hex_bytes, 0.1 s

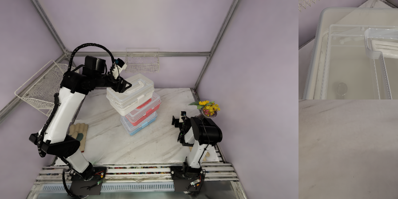R 256 769 438, -1 34 94, 100 0 1, 91. L -132 391 445, 57 57 59, 72 0 -69, 71. Camera 801, 1 77 63, 100 -1 0

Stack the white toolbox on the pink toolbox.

8008008008008008000007FF80780A7F47F6802AB2
